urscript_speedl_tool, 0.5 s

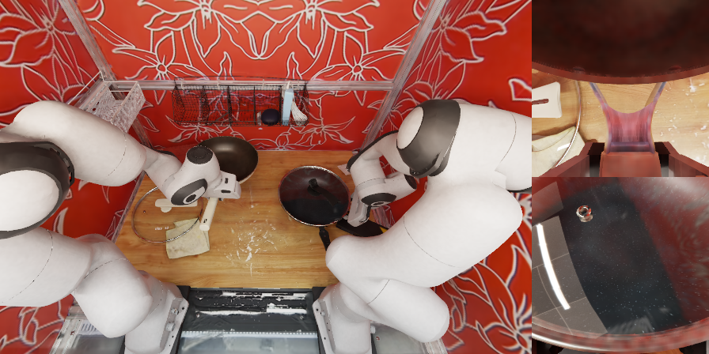R 349 803 472, -38 91 17, 40 0 92, 78. L -194 718 466, -4 99 14, 100 5 -3, 29. Camera 876, 0 78 62, 100 0 0

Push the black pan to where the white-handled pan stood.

speedl(in_tool([0.138, -0.006, 0.061, 0.02, 0.00, -0.01]), a=5) # right
rq_move(0) # right
speedl(in_tool([0.016, -0.151, -0.051, 0.04, -0.17, -0.36]), a=5) # left
rq_move(255) # left
